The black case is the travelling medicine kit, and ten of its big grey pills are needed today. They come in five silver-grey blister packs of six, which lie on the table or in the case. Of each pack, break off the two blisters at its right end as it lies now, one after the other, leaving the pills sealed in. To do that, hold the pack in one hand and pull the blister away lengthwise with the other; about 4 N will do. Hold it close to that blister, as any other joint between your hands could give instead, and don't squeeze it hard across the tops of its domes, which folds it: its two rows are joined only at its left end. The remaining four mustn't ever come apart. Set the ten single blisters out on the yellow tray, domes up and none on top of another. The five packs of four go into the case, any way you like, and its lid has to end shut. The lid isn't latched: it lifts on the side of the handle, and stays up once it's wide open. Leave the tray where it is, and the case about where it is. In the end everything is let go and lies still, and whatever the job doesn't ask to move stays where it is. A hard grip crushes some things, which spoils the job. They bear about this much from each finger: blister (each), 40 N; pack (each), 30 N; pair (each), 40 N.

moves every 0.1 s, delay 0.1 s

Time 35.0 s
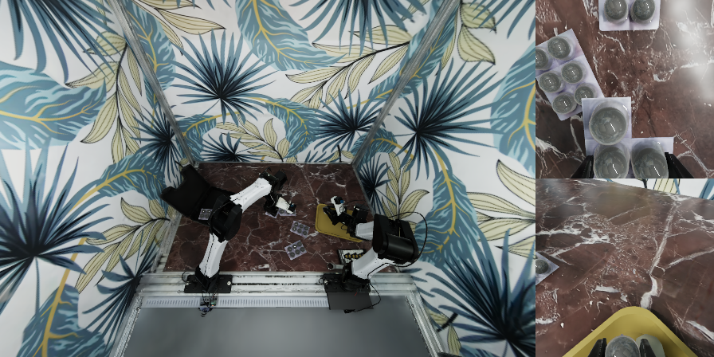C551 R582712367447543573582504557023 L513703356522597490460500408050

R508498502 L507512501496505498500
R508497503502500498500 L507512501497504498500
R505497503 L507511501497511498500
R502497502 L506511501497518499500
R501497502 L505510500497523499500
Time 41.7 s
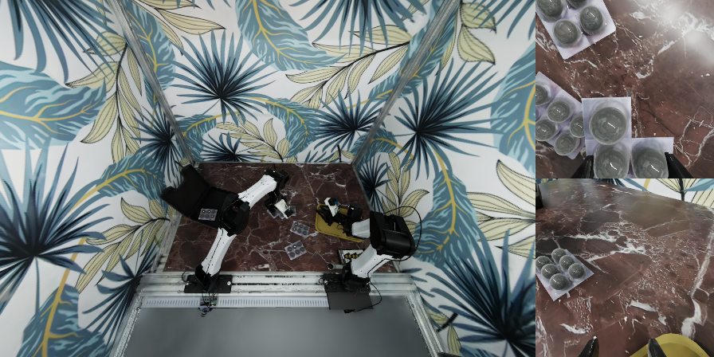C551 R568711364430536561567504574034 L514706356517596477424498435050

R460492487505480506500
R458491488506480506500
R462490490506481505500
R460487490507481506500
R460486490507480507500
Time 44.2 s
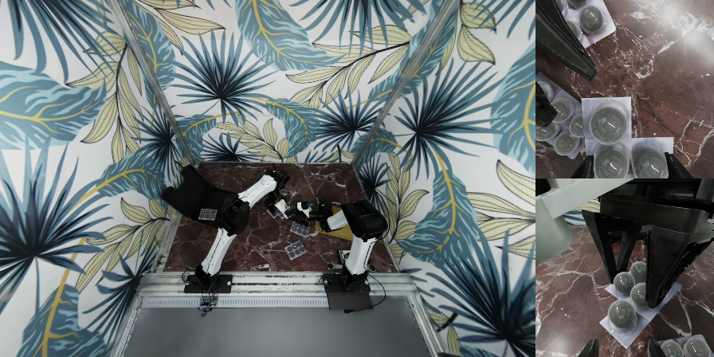C551 R528706351402517510510503599034 L514706356517596477424498435050

R497498498501497501500
R498498499
R499498500
hold
hold
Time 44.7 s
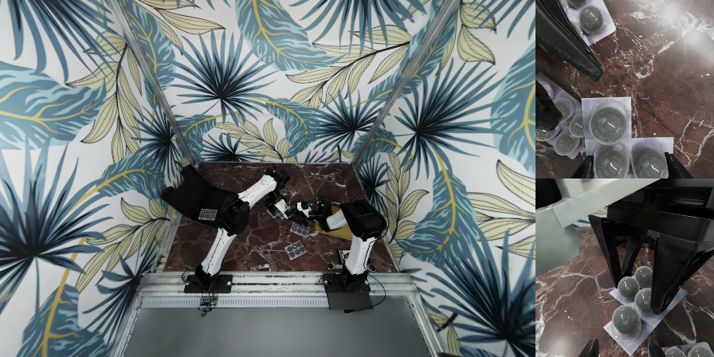C551 R527705351402516507508503600034 L514706356516596477424498435050

hold
hold
hold
hold
hold
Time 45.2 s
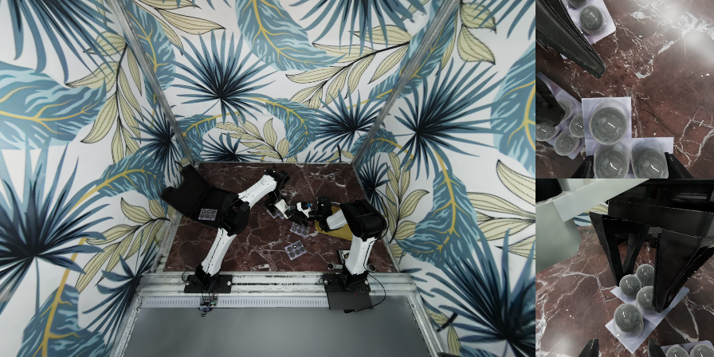C551 R527706350402516507508504600034 L514706356516596478424498435050

hold
R494497503
R489496504
R487496504
R488499505
R490501506500503500500
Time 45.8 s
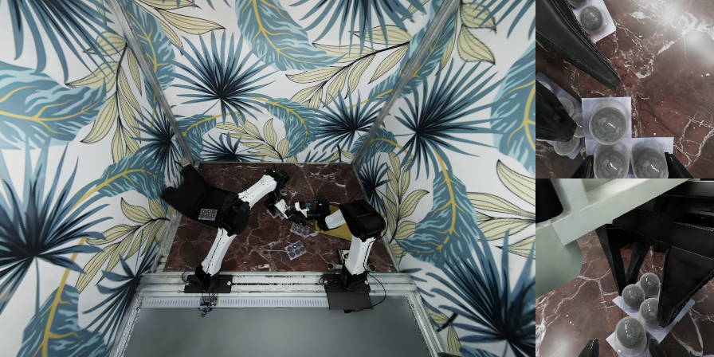C551 R523704350401516505505502600034 L514706356516596478424498435050

R491503506499504500500
R491505506499504499500
R494505506499504499500
R494505506499504499500
R494506506499503500500
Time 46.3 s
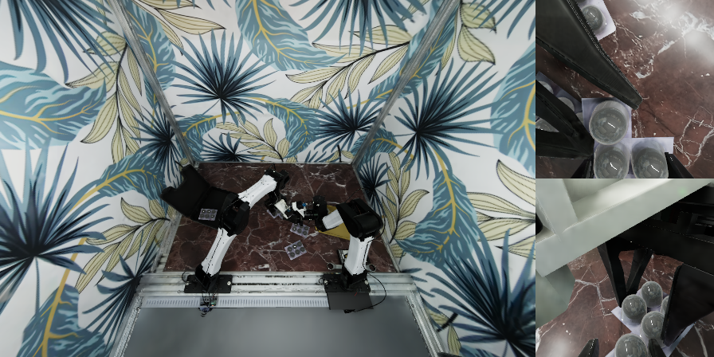C551 R520705351401516505505501600034 L514706356516596478424498435050

R495507505499503500500
R497505505499503500500
R499503505499503499500
R499502504499503499500
R499503504499503499500
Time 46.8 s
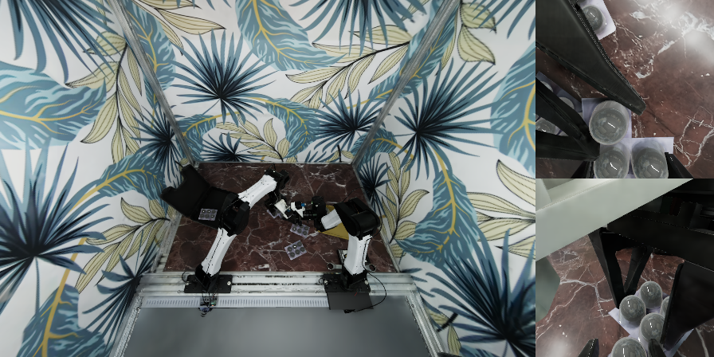C551 R520706351401516506506501600034 L514706356516596478424498435050

R499503503499503499500
R500502503
R500502502
hold
hold
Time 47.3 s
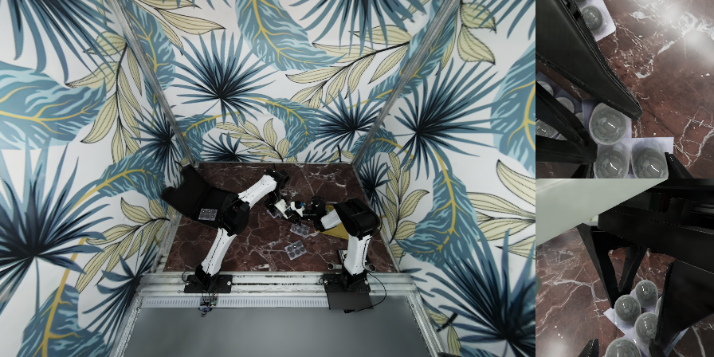C551 R519706352402517508508502600034 L514706356516596478424498435050

hold
hold
hold
R500501499500500500495
R500501499500500500495
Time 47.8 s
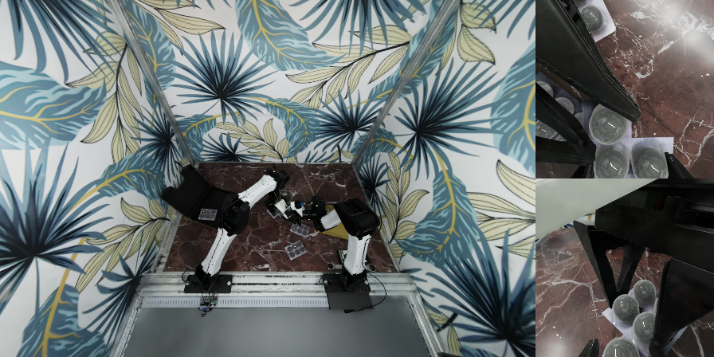C551 R519706352402517508508502600032 L514706356516596478424498435050

R500501499500500500494
R500501499499500500494
R500501499499500500494
R501501499499500500494
R501500499500500500494
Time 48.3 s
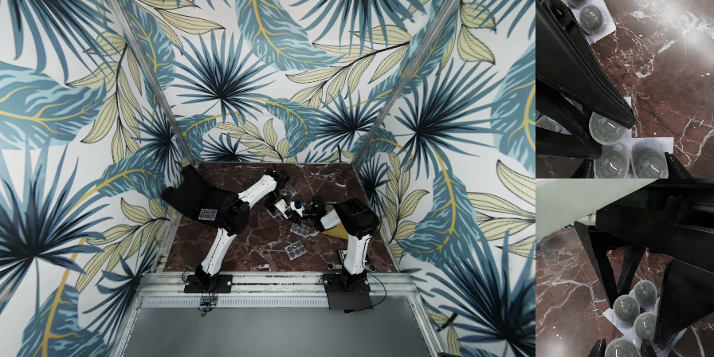C551 R519706352402516508508502600023 L514706356516596478424498435050

R501500499500500500494
R501501499500500500495
R501501499500500500495
R501500499500500500507
hold
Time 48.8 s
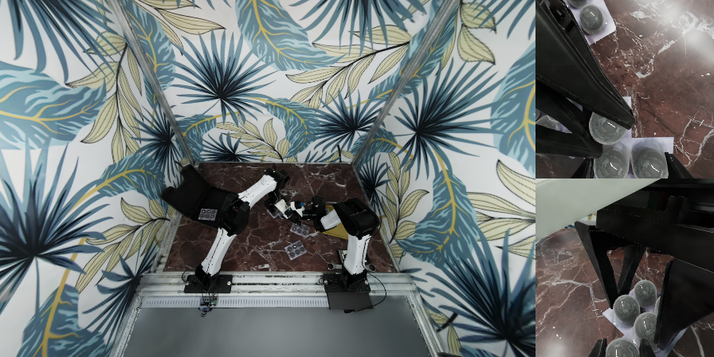C551 R519706352402516508509502600023 L514706356516596478424498435050

R502500498
R503500496
R504501494
R505500493
R507500492
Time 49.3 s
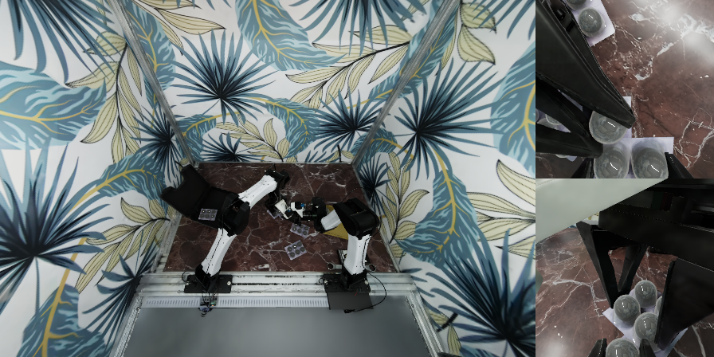C551 R520706351402516509509501600023 L514706356516596477423498436050

R508500491 L499500503
R509500488 L499500504
R511500486 L498500504
R517497490499501499500 L485499508501497501500
R521491496502504500500 L473497510501494501500
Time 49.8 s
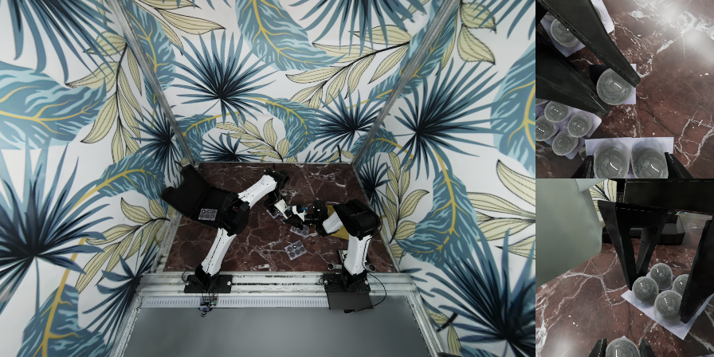C551 R524709346402518509511506599023 L512707357516596478425497434050

R525489498503506500500 L461496511500493501500
R518491499503504500500 L469493509501494501500
R520492503503506499500 L472492510502495500500
R525492506503509498500 L471493509502496500500
R532494508502512496500 L465495507501496501500
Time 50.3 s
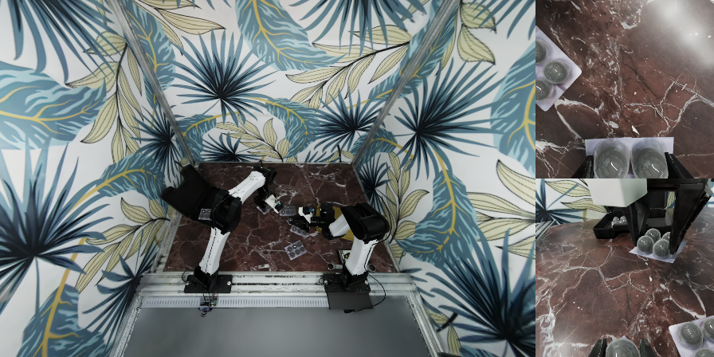C551 R531708346404520517519507598023 L499705362517597480432496427050

R525494508503510497500 L472496506501497500500
R524496509502511496500 L470495509501496500500
R527499508501512495500 L470495508501496500500
R533499510500515494500 L465495509501496501500
R526498510501511495500 L472496506501497501500
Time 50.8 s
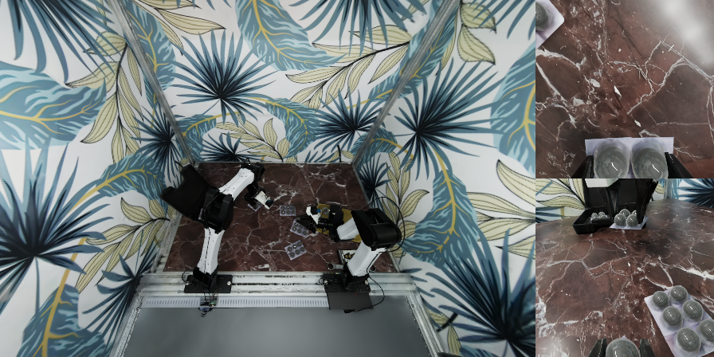C551 R542708348408524532535507594023 L485704367517597482440496420050

R526499509501511495500 L470495506501497501500
R528501508500512495500 L469496506501497501500
R534500508500515495500 L464496507501496501500
R526499507501511495500 L472496505500497501500
R526499508500511495500 L470497506500496501500
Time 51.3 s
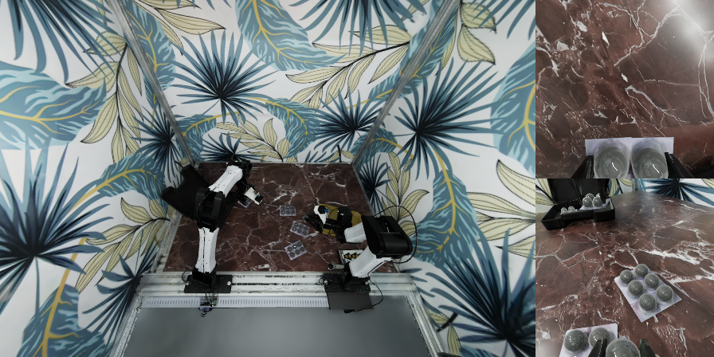C551 R553708350416529546550507586023 L470703372517598486448497415050

R529500508500512495500 L470498506500497501500
R535500509499515494500 L465498508500496501500
R527499506500512495500 L472497506500497501500
R526499506500511495500 L471498507500496501500
R529500506499512494500 L471499508500497501500
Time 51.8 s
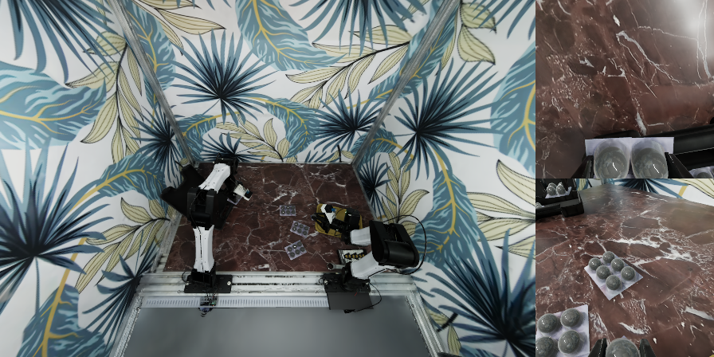C551 R564709353426534558564507577023 L456703377517598490456498410050

R535501508499515494500 L466500510499496501500
R527500506500511495500 L472502507499497501500
R526501506499511495500 L470506507497496501500
R527502506499511494500 L470512506496496501500
R532501507499513494500 L466512510496496501500
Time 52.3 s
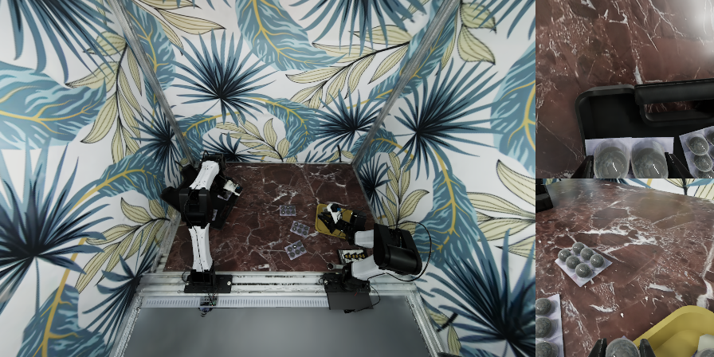C551 R573710355437539567574506567023 L444701381516599495463501407050

R525500506500510495500 L473512506496497501500
R520504505501507495500 L472514506496497501500
R516509505502506495500 L472517506495497500500
R515511505502505496500 L472518509496498500500
R511516504502504496500 L477526508496499500500
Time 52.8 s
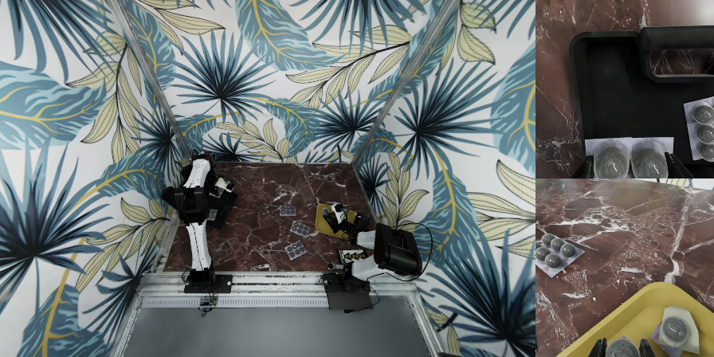C551 R580715355445544571581507558023 L429703387515599497472502404050

R509514506504502496500 L485531505495501500500
R507512507505501496500 L494533505495503499500
R507506507506501496500 L498528507497503499500
R507499507507501496500 L500526506498503499500
R506499504504501497500 L500522505499503499500
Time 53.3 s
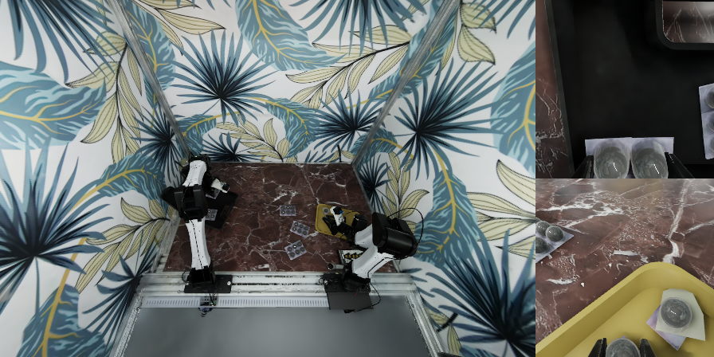C551 R580720356446543572582505558023 L425710388515599494471499404050

R505499503502501497500 L500522504
R505499502502501498500 L500524501497502499500
R505499502502502498500 L501526499496502499500
R505499502502502498500 L501527498496502499500
R505499502 L501528497495502499500
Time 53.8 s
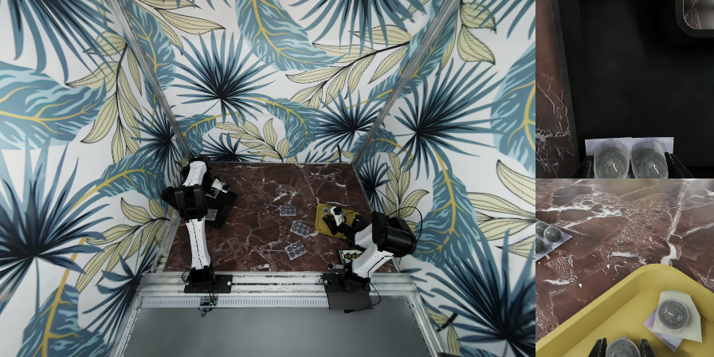C551 R581720356447543573582503557023 L425712391514599497470501404050

R504500502 L501526497495502499500
R502500502 L502523497495502499500
L502520496496501499500
L502517496496501499500
L502516495496501499500
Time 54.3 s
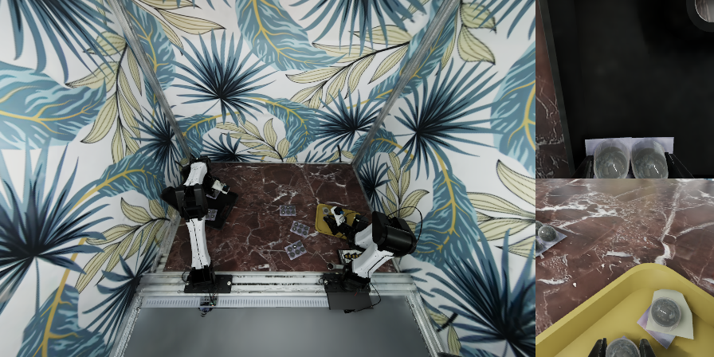C551 R582720357448543574583502556023 L424715391514599496470501405050

L503515495496501499500
L503514495496501499500
L502511496497501499500
L502506498
hold
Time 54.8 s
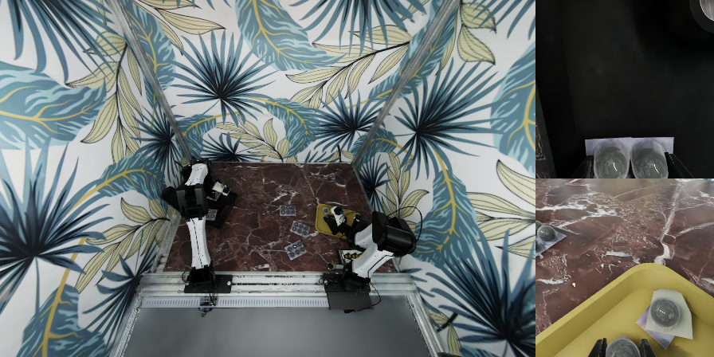C551 R582720357449543574583502556023 L425719390515599493469497405050

L502499500
L501498501
L501498500
L501498501
L501498501
L501498501
L501498501
L501498501
L501498501
L501498501
L501498501
L501498501
L501498501
L500498501
L500498500
hold
R500500499499499500514 L501498500500500500514
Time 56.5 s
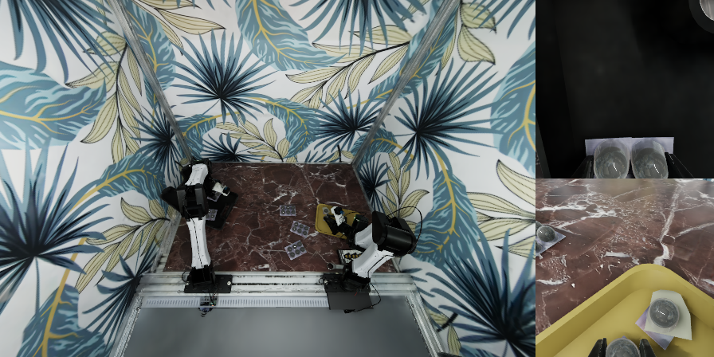C551 R582720357449543574583502556023 L425719390515599493469497405050

R500500499499499500511 L501498501500500500512
R499500499500499500507 L500498500500500500507
hold
R499498499 L500501498
L501501498
